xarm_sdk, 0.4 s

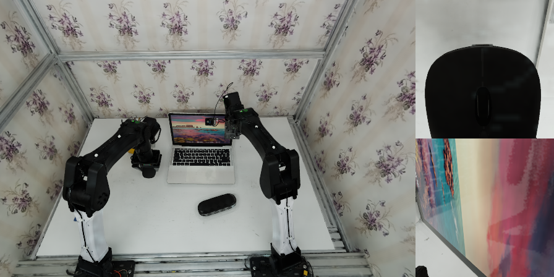R 546 -169 167, 63 -1 -77, 77 -3 63, 89. L 361 182 95, -2 1 -100, -3 -100 -1, 56. Camera -130 -41 876, 64 -2 -77, -3 -100 1
right.set_servo_cartesian([546.3, -169.4, 166.8, 140.8, -0.6, 88.2])
right.set_gripper_position(848)
left.set_servo_cartesian([361.0, 181.9, 95.2, -179.4, 1.2, -1.8])
left.set_gripper_position(538)

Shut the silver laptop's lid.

right.set_servo_cartesian([473.9, -169.4, 176.3, 146.2, -0.2, 87.8])
right.set_gripper_position(847)
left.set_servo_cartesian([361.0, 181.9, 95.4, -179.4, 1.2, -1.8])
left.set_gripper_position(432)
